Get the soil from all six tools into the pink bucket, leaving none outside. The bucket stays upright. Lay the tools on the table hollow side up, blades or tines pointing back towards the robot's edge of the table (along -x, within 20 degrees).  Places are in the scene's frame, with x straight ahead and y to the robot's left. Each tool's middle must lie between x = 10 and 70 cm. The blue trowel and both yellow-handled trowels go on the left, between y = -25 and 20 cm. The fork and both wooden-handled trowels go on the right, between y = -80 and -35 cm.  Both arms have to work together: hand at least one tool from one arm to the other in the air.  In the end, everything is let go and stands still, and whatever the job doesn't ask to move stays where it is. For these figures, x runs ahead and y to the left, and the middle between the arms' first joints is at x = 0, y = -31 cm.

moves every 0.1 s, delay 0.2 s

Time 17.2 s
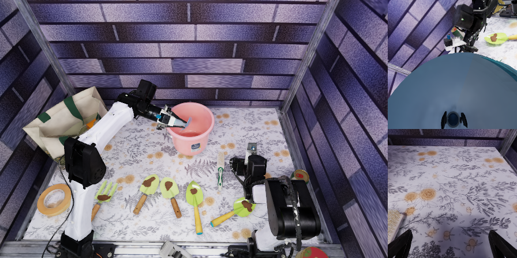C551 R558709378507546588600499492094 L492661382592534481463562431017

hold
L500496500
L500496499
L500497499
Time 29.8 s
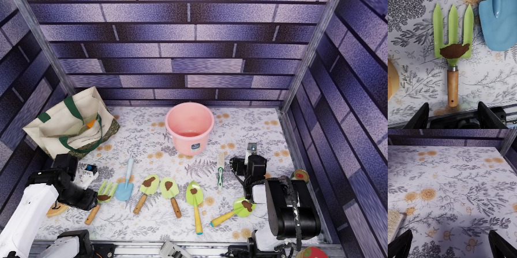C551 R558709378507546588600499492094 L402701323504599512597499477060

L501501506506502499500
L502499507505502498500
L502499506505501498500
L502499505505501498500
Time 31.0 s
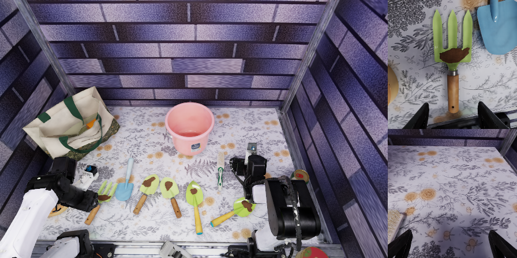C551 R558709378507546588600499492094 L402703324506598518597499475060

L500507504501499500500
L499513509503499501500
L500522510503499501500
L500526511503499501500
L500527508
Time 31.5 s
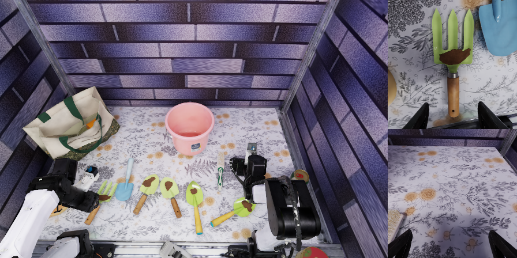C551 R558709378507546588600499492094 L402705324506598519597499475060

L500524507501499500500
L500519506
L500514505
L500511504501499501500
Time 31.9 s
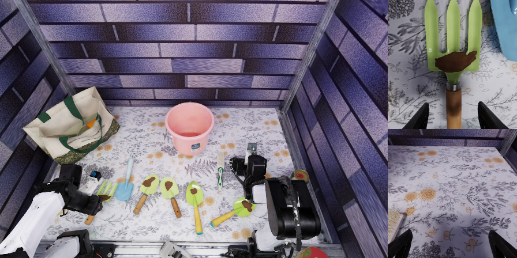C551 R558709378507546588600499492094 L402715324506598518597498476060

L500509503
L500509503
L500510501
L500509500499499500500
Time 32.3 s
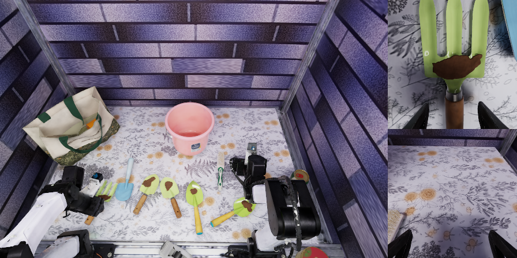C551 R558709378507546588600499492094 L402719325506598518597499475060

L500507500
L500504501499499500489
L501502501500499501489
L501501501500499501493
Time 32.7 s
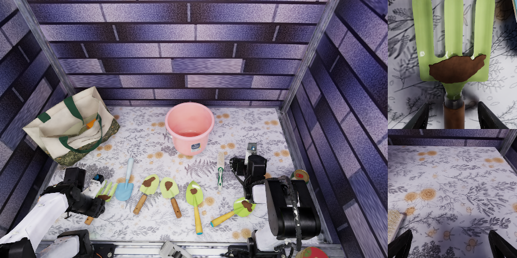C551 R558709378507546588600499492094 L402721324506598518597498475058

hold
hold
hold
L499499499499499501487
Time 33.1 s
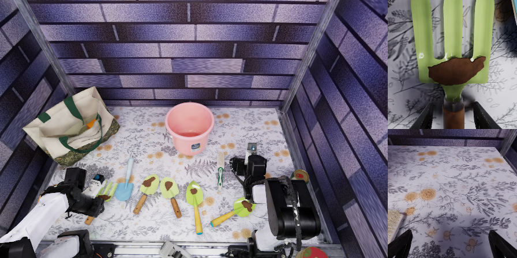C551 R558709378507546588600499492094 L403721325506598518597498475049

L498498499499499501487
L498498499499499500460
L499498499499499500464
L499499499499500500479
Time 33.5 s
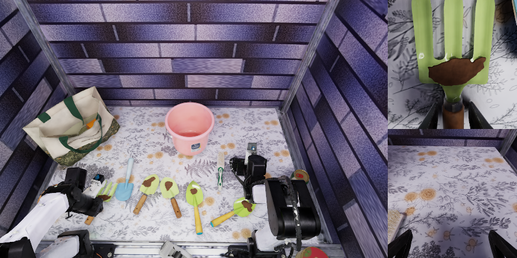C551 R558709378507546588600499492094 L403721325506598518597499476023

L500498500499500500479
L499498499499500500479
L500498500
hold
L500498501
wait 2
